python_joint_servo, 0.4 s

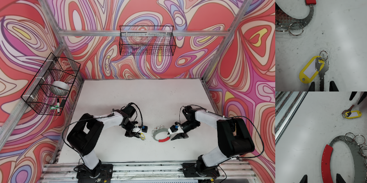R joints 9 91 46 -58 -48 -107, 175 -153 69, -26 71 -65, 94 33 -1, 35. L joints -35 98 52 -34 34 70, 199 52 34, -21 -54 -81, -95 30 4, 19. Camera -118 59 880, 63 0 -77, -1 -100 0
right.servo_j([0.161, 1.595, 0.794, -1.018, -0.843, -1.870])
right.gripper.move(0.035)
left.servo_j([-0.615, 1.709, 0.903, -0.590, 0.595, 1.218])
left.gripper.move(0.019)

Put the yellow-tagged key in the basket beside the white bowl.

right.servo_j([0.160, 1.571, 0.818, -1.050, -0.861, -1.853])
right.gripper.move(0.036)
left.servo_j([-0.581, 1.678, 0.866, -0.548, 0.736, 1.251])
left.gripper.move(0.020)
